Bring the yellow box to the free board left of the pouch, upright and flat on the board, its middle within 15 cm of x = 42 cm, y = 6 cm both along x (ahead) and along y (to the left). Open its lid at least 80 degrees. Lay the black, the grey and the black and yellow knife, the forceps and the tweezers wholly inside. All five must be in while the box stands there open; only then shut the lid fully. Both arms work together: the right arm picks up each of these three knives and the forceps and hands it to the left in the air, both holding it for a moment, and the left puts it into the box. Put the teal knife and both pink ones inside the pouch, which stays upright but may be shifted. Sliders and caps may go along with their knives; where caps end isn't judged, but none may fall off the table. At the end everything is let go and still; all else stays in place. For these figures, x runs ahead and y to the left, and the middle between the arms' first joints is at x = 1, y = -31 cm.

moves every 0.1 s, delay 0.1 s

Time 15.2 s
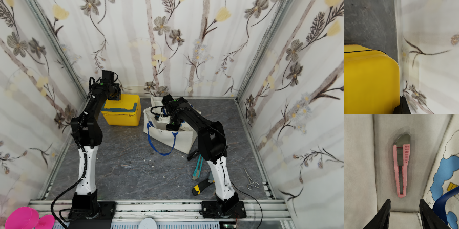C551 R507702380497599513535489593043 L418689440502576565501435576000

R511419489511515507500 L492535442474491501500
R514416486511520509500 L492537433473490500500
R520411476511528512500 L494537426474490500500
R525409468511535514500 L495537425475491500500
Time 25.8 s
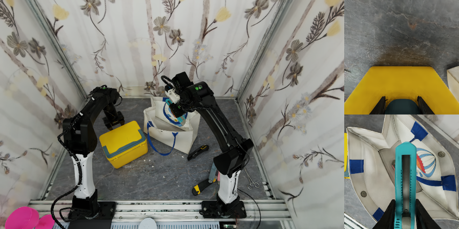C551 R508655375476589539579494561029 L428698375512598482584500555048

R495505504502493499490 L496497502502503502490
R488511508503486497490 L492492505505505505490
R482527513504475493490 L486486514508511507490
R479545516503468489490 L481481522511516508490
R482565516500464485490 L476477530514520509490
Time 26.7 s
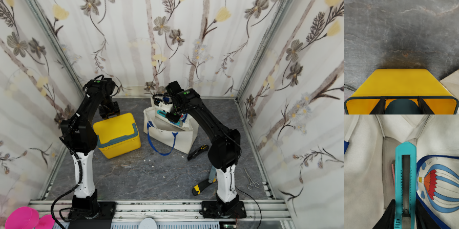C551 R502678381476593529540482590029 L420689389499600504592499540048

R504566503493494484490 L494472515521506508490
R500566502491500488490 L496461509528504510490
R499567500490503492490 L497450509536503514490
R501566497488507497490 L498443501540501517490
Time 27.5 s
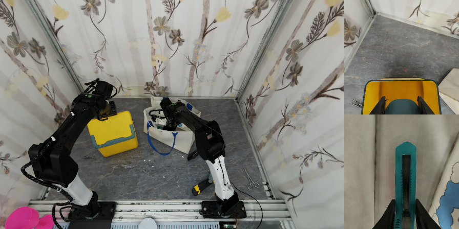C551 R500713382487598513534492594029 L420668382482583553594499534048

R510521491492506499490 L503445470544494516490
R509515491494504499490 L503449464544493515490
R508513491494503498490 L503451460544492515490
R508513491494503498517 L503457456543492513490
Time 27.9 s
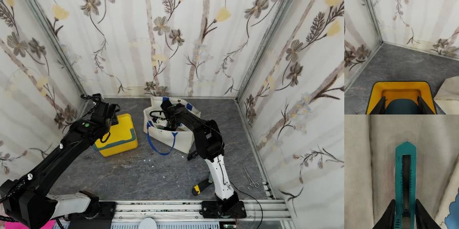C551 R500716382486598511538495593029 L425658370472553580594499534048

R509512491494503498517 L504461454541492512490
R508512491494503498515 L503469456537493509490
R508511492495502497500 L503474460532494507490
R504508494496501498500 L501479466526496505490
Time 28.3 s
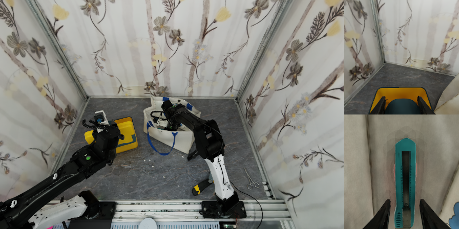C551 R501718382487599509540497592044 L430653354468515594595499532048

R502504495 L501483471522497503490
R501501497 L502493478515499504490
L505503482509501505490
L503502488505501504490
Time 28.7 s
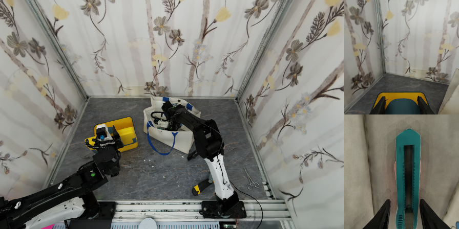C551 R502719381488599506540499591044 L432654348468499595595499532048

L501501493503501503490
L500500496501501502490
L500500496
L500500497500502502524
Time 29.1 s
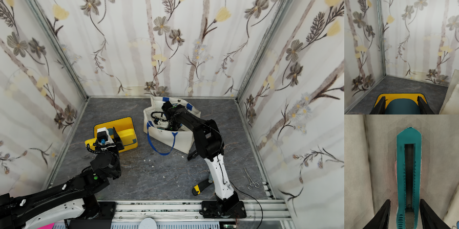C551 R502719380488599506540499591044 L433654347467496594594499533048

L500501497500502502524
L500501497500502502522
L502504498499502503500
L503505500499502503500
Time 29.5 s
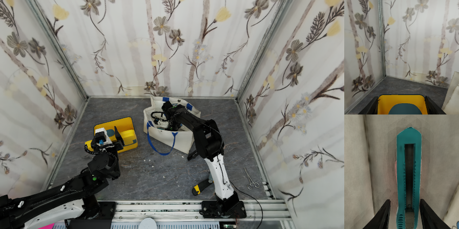C551 R502719380488599506540499591044 L432653346468495594595498532072

L502504501
L502503501
L501502501
hold
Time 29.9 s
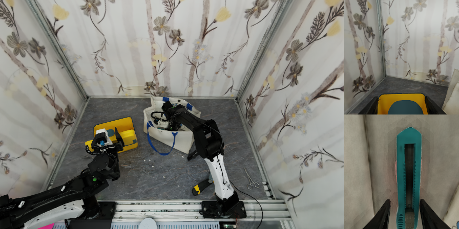C551 R502719380488599506540499591044 L432654346468495595595501532072

hold
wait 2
R502490498499500499500 L501494496498499502500
R504480495498499498500 L502487492497498504500
R504468496501497497500 L505483491496500504500
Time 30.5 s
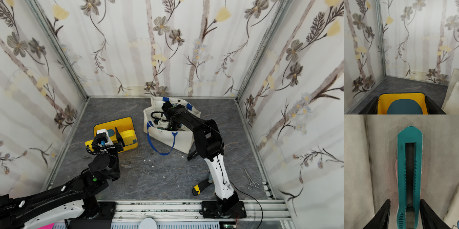C551 R502719380489599505540500591044 L433654345469495595595502531072

R504461498505495497500 L505479491497502502500
R506454498507494497500 L500485495494504501500
R507445499509494498500 L497493499492506499500
R506434500511495499500 L491496502489506497500
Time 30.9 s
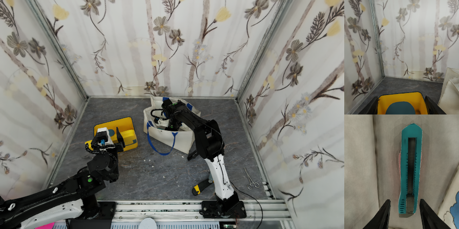C551 R504712379492600505538499593044 L435648343474498597597505526072

R506431499512496500500 L487499505486506495500
R509431495510498501500 L480501505482505491500
R511432492509500501500 L476504504478505486500
R516428490508504504500 L470509502473501479500
